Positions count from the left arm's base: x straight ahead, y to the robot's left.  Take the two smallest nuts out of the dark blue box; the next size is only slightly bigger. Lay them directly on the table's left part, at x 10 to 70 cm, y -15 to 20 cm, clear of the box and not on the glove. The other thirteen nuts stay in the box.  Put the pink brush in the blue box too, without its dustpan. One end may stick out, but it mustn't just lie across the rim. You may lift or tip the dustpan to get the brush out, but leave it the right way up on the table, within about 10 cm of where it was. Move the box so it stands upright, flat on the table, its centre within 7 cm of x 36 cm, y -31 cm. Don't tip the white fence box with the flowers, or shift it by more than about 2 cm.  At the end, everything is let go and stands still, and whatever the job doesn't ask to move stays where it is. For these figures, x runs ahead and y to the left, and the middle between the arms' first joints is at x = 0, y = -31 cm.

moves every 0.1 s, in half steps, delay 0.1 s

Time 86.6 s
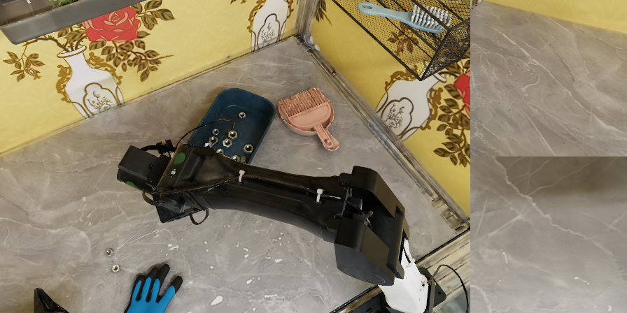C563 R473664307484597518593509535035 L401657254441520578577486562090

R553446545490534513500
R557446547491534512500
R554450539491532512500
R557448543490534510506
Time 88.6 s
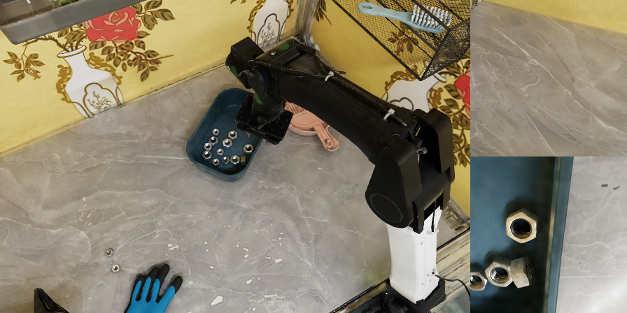C563 R512659342490599505591511460040 L401657254441520578577486562090

R507494510498508504500
R502496506499506506500
R498498504501504504500
R495502504
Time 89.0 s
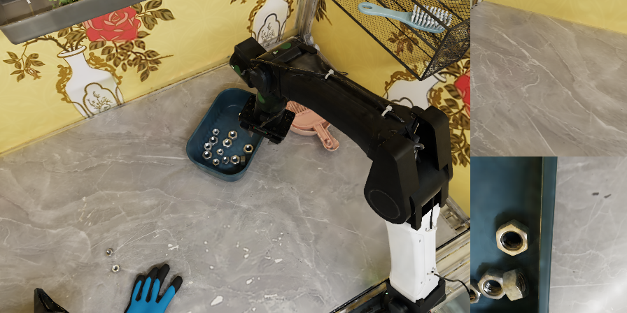C563 R513660343491600504590510458040 L401657254441520578577486562090

R496502501
R496498501
R496492501
R494488502
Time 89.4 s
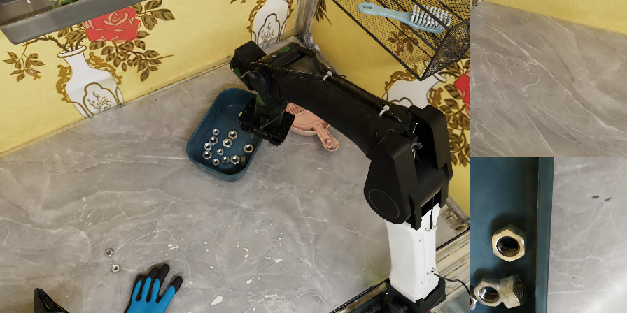C563 R513662343491600504590510458040 L401657254441520578577486562090

R496488501
R496488501
R496488501
R497488500
R497488500
R497488500
R497488500
R497486500
R497488500
R497488500
R497488500
R498488501
R498488501
R498488501
R498488501
R498488501
R498488501
R498488501
R498488501
R498488501
R498488501
R498488501
R497508502
R495528504
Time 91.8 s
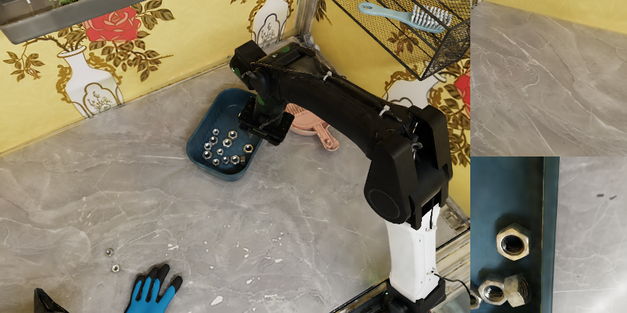C563 R513662343490599504590511457040 L401657254441520578577486562090

R494550505501502502500
R494562502
R492558503
R494546505
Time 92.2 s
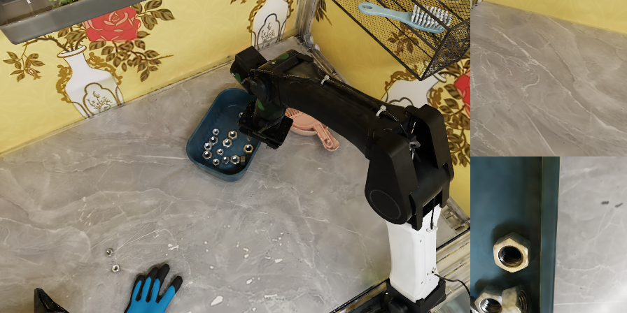C563 R512666344489599505589512456040 L401657254441520578577486562090

R495546504
R498548501
R499552498
R500552497495502496500
